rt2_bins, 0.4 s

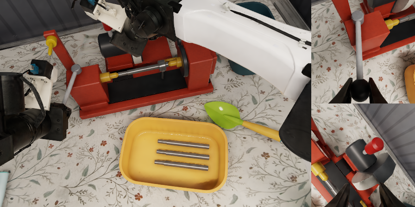R 495 -4 195, 61 29 -74, 71 -62 34, 49. L 355 178 148, 60 -21 -77, -36 -93 -3, 28. Camera 61 -12 625, 48 -4 -88, -22 -97 -8

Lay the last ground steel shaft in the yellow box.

0 95 118 117 86 134 165 118 128 128 128 128 128 128 197
